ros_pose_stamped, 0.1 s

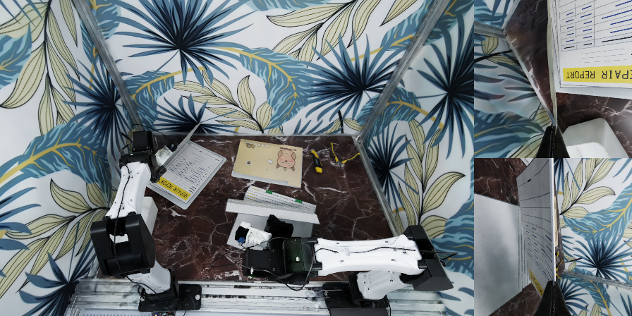R 175 -26 243, 90 3 -43, 43 -12 89, 1. L 405 400 191, 50 25 -83, -51 -68 -52, 2. Camera -105 79 896, 62 0 -79, -1 -100 -1
right_pose: {position: {x: 0.1749, y: -0.0258, z: 0.2433}, orientation: {x: 0.629, y: 0.567, z: 0.408, w: 0.342}}
right_gripper: {position: 0.0007}
left_pose: {position: {x: 0.4054, y: 0.4000, z: 0.1906}, orientation: {x: -0.895, y: 0.336, z: -0.199, w: 0.217}}
left_gripper: {position: 0.0021}

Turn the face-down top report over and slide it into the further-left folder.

right_pose: {position: {x: 0.2167, y: 0.0046, z: 0.3038}, orientation: {x: 0.680, y: 0.466, z: 0.529, w: 0.204}}
right_gripper: {position: 0.0000}
left_pose: {position: {x: 0.4054, y: 0.4000, z: 0.1908}, orientation: {x: -0.895, y: 0.335, z: -0.199, w: 0.217}}
left_gripper: {position: 0.0000}
